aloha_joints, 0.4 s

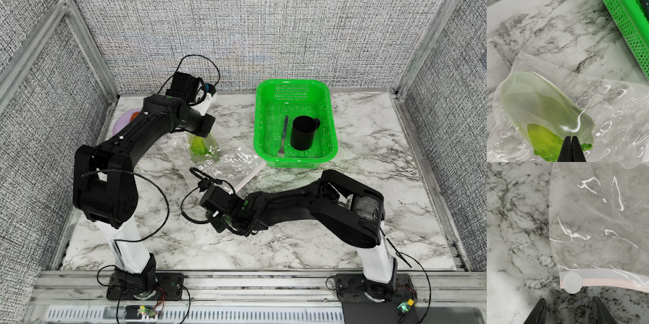R joints 68 116 68 -5 14 19, 218 126 22, 44 43 -79, 70 -72 0, 36. L joints -16 103 86 -41 6 10, 438 159 161, 48 -25 -84, -47 -88 0, 0. Camera -174 17 863, 56 3 -83, 1 -100 -3
[-0.280, 1.806, 1.506, -0.711, 0.107, 0.175, 0.00, 1.184, 2.020, 1.179, -0.095, 0.237, 0.335, 0.39]

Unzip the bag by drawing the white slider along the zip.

[-0.280, 1.806, 1.506, -0.711, 0.107, 0.175, 0.00, 1.175, 2.045, 1.168, -0.057, 0.231, 0.328, 0.33]
